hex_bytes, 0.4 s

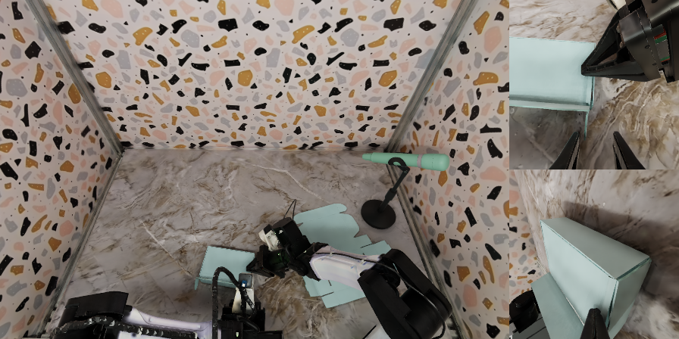R -19 807 298, -77 63 3, 63 77 -4, 0. L -23 785 205, 11 66 74, 99 -5 -10, 29. Camera 859, -1 76 65, 100 1 0

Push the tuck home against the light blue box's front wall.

800800800800800800FFF7FD7E187281A8057F7ACD
